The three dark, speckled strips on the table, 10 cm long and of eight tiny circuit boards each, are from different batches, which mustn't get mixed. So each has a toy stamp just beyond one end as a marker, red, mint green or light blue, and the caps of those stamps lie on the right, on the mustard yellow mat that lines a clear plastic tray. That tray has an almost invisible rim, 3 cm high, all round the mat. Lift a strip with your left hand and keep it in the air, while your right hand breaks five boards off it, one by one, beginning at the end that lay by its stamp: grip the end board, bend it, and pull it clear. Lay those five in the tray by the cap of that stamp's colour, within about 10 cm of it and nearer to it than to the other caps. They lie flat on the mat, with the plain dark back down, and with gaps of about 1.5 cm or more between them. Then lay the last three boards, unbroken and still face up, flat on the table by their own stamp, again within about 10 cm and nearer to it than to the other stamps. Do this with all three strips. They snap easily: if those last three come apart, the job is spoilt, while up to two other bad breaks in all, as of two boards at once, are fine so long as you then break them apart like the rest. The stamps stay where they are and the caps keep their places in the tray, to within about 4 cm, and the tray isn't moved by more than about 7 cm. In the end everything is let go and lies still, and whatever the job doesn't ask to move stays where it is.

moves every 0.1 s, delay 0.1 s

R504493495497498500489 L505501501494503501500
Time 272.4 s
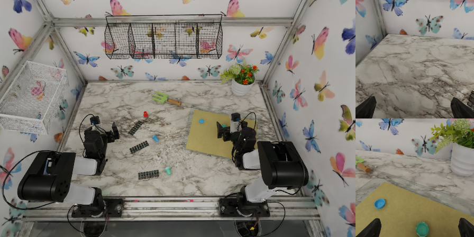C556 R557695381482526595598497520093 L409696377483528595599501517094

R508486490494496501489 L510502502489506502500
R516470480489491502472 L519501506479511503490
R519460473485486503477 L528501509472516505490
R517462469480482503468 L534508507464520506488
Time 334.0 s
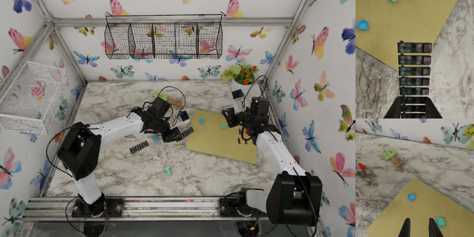C556 R550673379458553574590514542022 L503694359566575504528481406031

L571471562505494470490
L567475557505495472490
L554484545505497478490
L542493535505499483490
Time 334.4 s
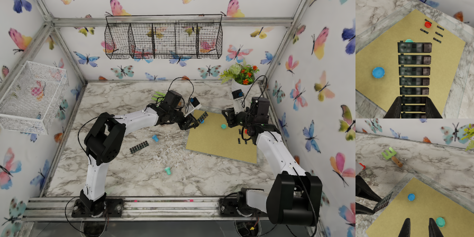C556 R550673379458553574590514542022 L522695378581558511531474408031

L530494522505500488490
L522492516505501491490
L516485511505501492490
L512480509506501493490
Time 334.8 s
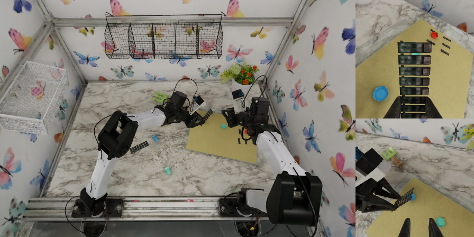C556 R550673379458553574590513542022 L529700383584553512531472409031

R496503504499502503508 L510479507506501493490
R493505508497504506508 L509481506505501494490
R486508514494508512521 L509482506505501495490
R482509519491512516517 L508482505505502495490
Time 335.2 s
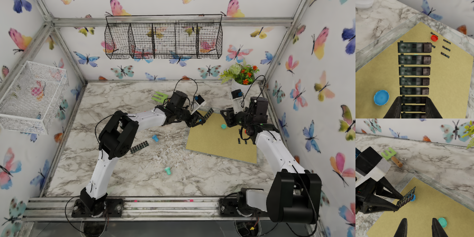C556 R549674381458554573590517540034 L530699384585551513530472409031

R483504523491514519522 L507484505505501495490
R486498525493516521514 L505491503503501497490
R488495529497514517512 L502497501
R487496531500511514505
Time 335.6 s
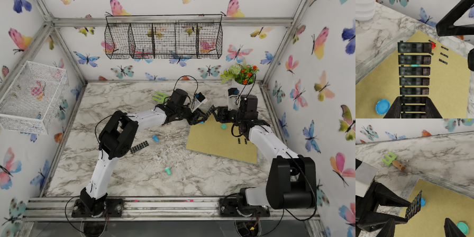C556 R543678386457555572590535526061 L532695385587547514528474408031

R495502519499507510500
R505507505497505508500 L500502500
R507503498498503505500
R504502496499502503500
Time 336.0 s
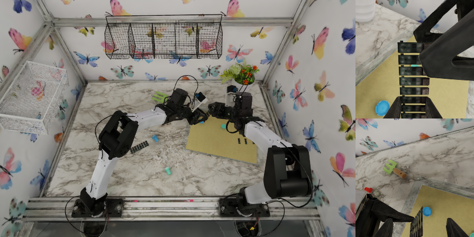C556 R542680392458554573588544519064 L532694386587547514528474407031

R501502496
R500503495
R500502495
R500503495
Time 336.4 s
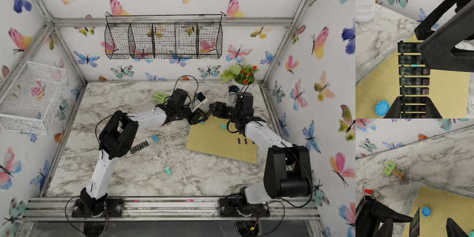C556 R542680392458554573588545517064 L532695386587547514528474407031

R500502496
R500500497
R500497499
R500496500
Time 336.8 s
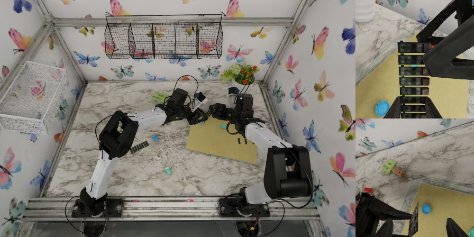C556 R542681391458554573587546517064 L532695386587547514528474407031

hold
hold
hold
hold
R500500501495505508462
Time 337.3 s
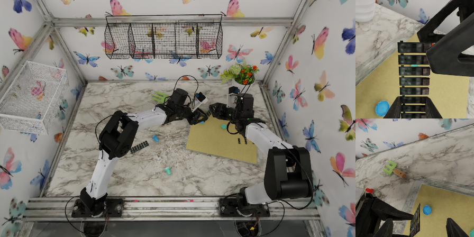C556 R542680391457553573587546517064 L532695386587547513528474407031

R501498502490510516462
R501498503490509514468
R500498503493506510487
R499498502496503505494
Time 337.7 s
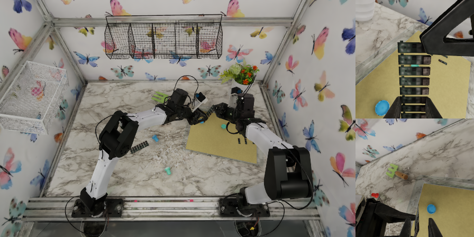C556 R543680391457553573582556508018 L532695385587547513528474408031

R499497503498501503500
R499498503
R500498503
R500498503499500500486
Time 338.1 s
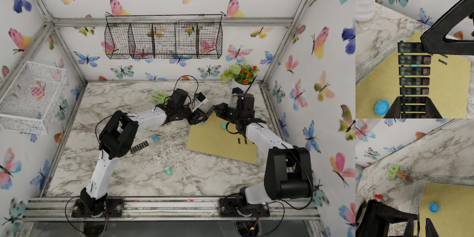C556 R542680391456553573580559505014 L532695385587547513528474408031

R500499503499500499486
R500502501
R500503501
R500502500
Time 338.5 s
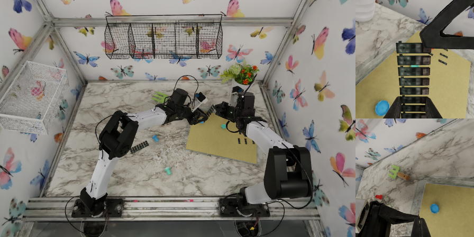C556 R542679391456553572580559505001 L532695385587547513528474408031

hold
R500501500495507509500
R500501501489513519500
R500501501483520528500
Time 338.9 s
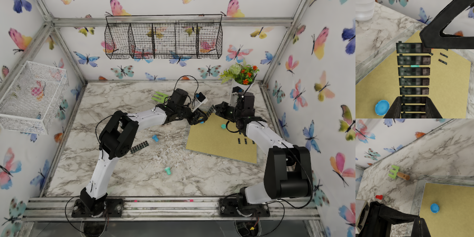C556 R543680391456553572579562502001 L532695385587547513528474408031

R500501500480523533500
R504491508489522528500
R509482516498521521500
R521489518502520514500 L500499502
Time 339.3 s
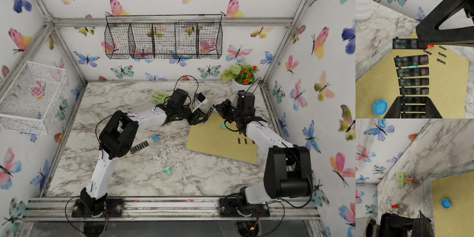C556 R544679392457552574558578479001 L532695385587547512527473408031

R532497518504518511500 L500499502
R541521508496517509500 L500498501
R544545495487516509500
R540564484479513510500
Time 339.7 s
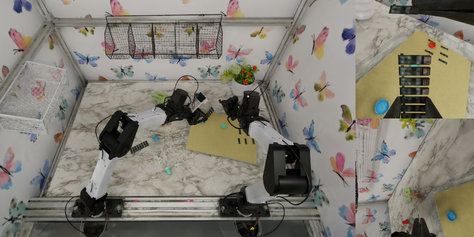C556 R553679397466548581544584469001 L532695385587547513528474408031

R536570478476511510500
R529567478477509510500
R522563477479507509500
R512554481485504507500
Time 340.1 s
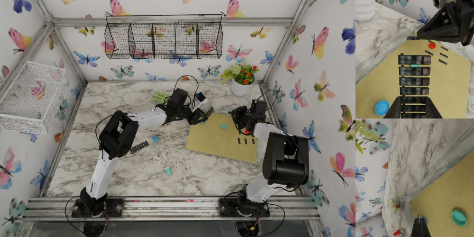C556 R567698393472562573531578446001 L532695385587547513528474408031

R505548483489502505500
R500535487494500504500
R498524492498500502500
R499512496
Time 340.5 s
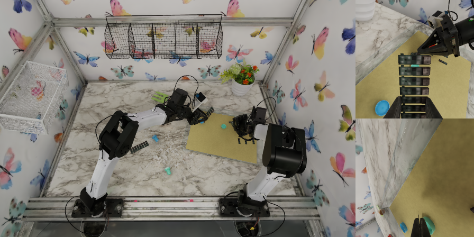C556 R569712389471569566526572436001 L532695386587547513528474408031

R499507496
R498505495
R498506494
R498507493
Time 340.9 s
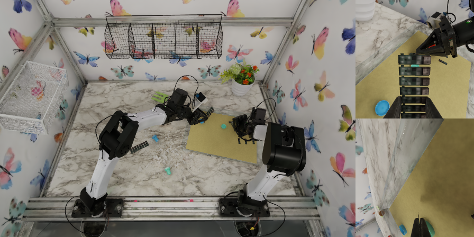C556 R570712390471568567526573437001 L532695386587547513528474408031

R498508492
R498507493
R499504496
hold
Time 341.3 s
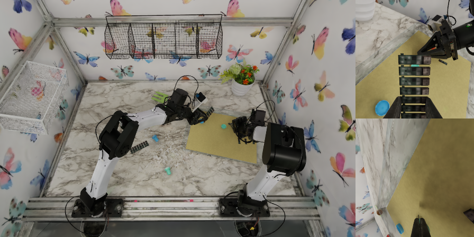C556 R569714389471569567526573436001 L532695386587547513528474408031

hold
hold
R500500499499500501514
R501500498499500500512
R503495491500499500511
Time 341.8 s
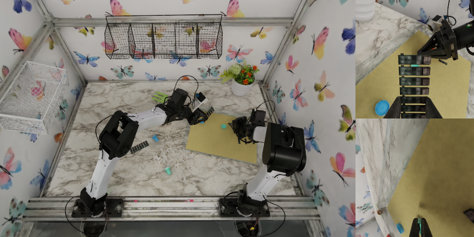C556 R569714389470568567525573436008 L532695385587547513528474408031

R505489483501498499500
R495477483506491492508
R485463489512484486506
R475454496518477480510
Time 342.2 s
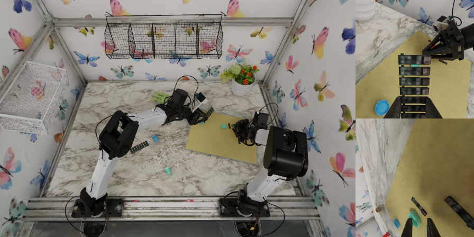C556 R570712384471568567527573437019 L532695385587547513528474408031

R470455497519474477507
R467455496520473475511
R468453497521473474507
R469449498522473473510
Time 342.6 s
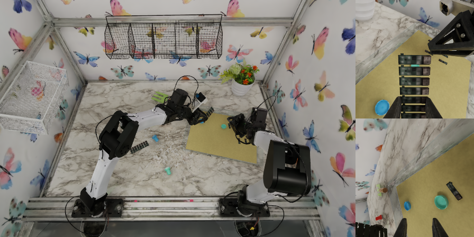C556 R561698384466561572554575462032 L532695385587547513528474408031

R469446500523473472507
R471443502524475473510
R472440503526476474506
R476445502523479477507
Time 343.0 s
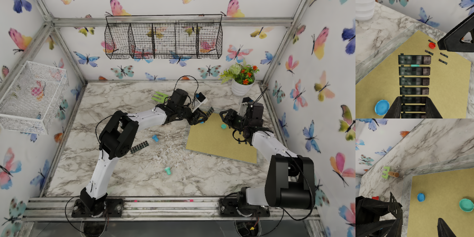C556 R551684384460554574577564495044 L532695385587547513528474408031

R478450502521482479500
R480470511515488485500
R481487518510493490500
R484497527507497494500
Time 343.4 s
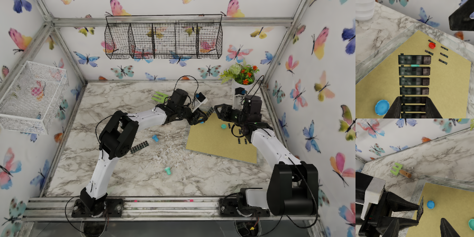C556 R544674385455549574585550518050 L532695385587547513528474408031

R486498533507499496500
R495504520503501497500
R502510506500502497500
R504505500500502498500
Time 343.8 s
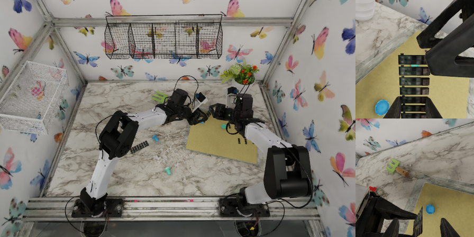C556 R541681390455553572586548519050 L532695385587547513528474408031

R502502499
hold
R500496502
R500496502
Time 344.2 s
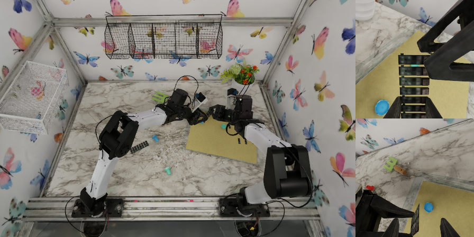C556 R541683390455554571586548517050 L532695385587547513528474408031

R500496501
R500496501
R500496501
R500496501
R500496501
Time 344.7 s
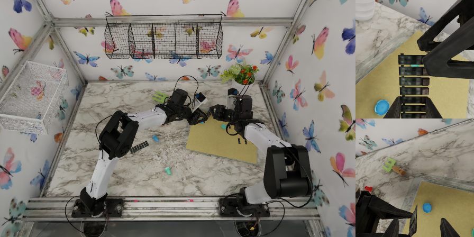C556 R542683390457554572587547517050 L532695385587547513528474408031

R499497500
R499497500
R499497500
R499498500
R499498500
R499498500
R499498500
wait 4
R498500500495506508477
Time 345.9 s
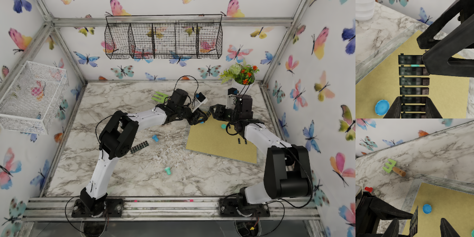C556 R542682390457554573587546517050 L532695385587547513528474408031

R496502499490511516477
R497502499491511515475
R500502500493508511487
R502502500496505507493
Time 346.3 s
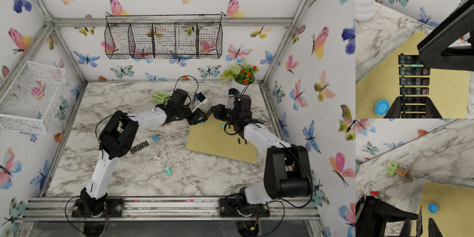C556 R540682390456553572583555509018 L532695385587547513528474408031

R502503500497504504500
R502503499498503503500
R502504499498502502500
R502503499498502501486
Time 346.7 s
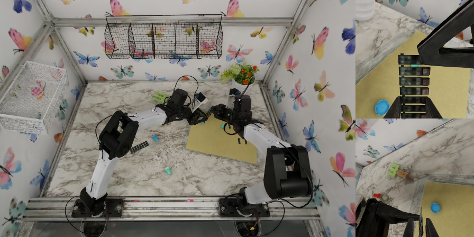C556 R540682390456553573581558506014 L532695385587547513528474408031

R502502500499501501486
hold
hold
hold
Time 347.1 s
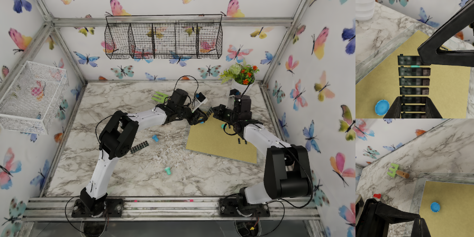C556 R540682390457553573581559505001 L532695385587547513528474408031

hold
R499501499494506509500
R499501499488513519500
R499501500482519528500
R500501500479522533500
R505492508488522527500
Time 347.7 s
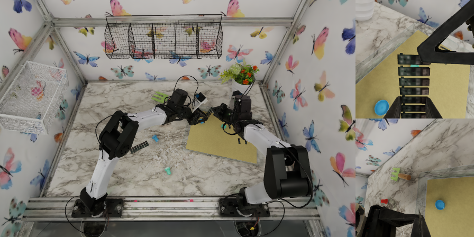C556 R541683390457553573570571489001 L532695385587547513528474408031

R509484515497520521500
R521491514501519514500 L500499503
R534498513503518511500 L501499502
R541520495495516509500 L501499501
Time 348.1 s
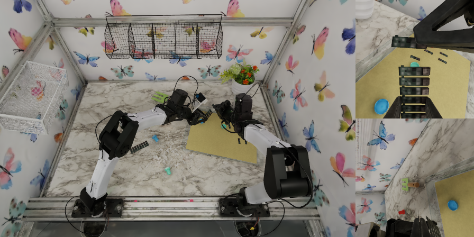C556 R543680393460548578550583474001 L532695385587547513528473408031

R546536480487515508500
R542546467481512508500 L501498501
R537549461479509508500
R531550461479507508500
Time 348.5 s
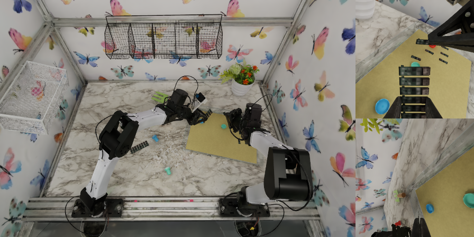C556 R559692387471555578536582456001 L532696385587548513528474408031

R525551463480505508500
R515546472485502506500
R508544481489500505500
R501536488493498503500
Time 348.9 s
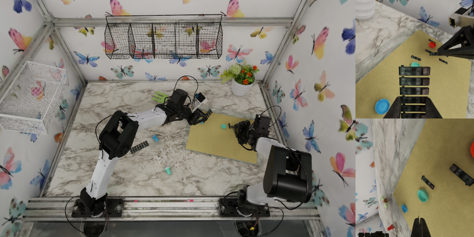C556 R568706377473566570525575439001 L532695385587547513528474408031

R499524495497497501500
R499510501
R501504503502497499500
R500503501
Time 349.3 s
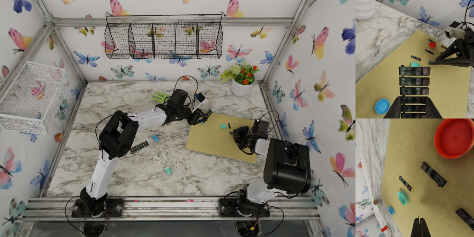C556 R568713374471569567523573435001 L532695385587547513528474408031

R500505500
R500506498
R500507498
R500506498
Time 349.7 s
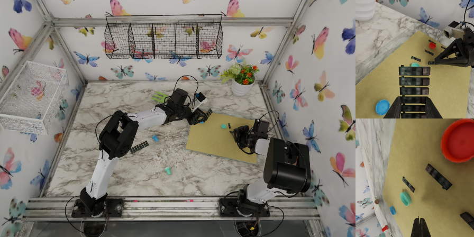C556 R568713375471568567524574437001 L532695386587547514528474408031

R499503499
R499501499
hold
hold
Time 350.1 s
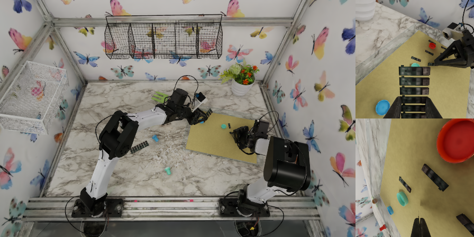C556 R568714375470568567525573437001 L532695386587547514528474408031

R500500499499501500514
R501499498499501500512
R502493491501499498512
R503486485502497497500
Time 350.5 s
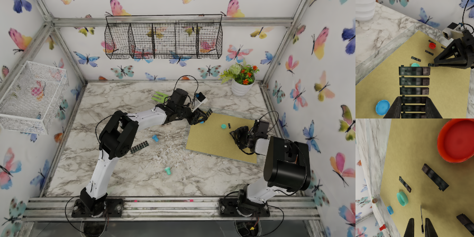C556 R568714374470568566526573437013 L532695386587547514528474408031

R492472490509489490509
R479462501514481483508
R468455510519474478512
R463452514522471474508
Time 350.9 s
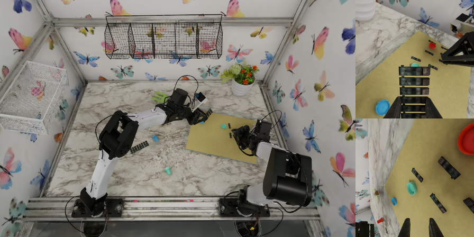C556 R565706372469565569539575447024 L532695386587547514528474408031

R466444520525472472512
R467438523528472471508
R467437522529473471512
R468439519528474472508
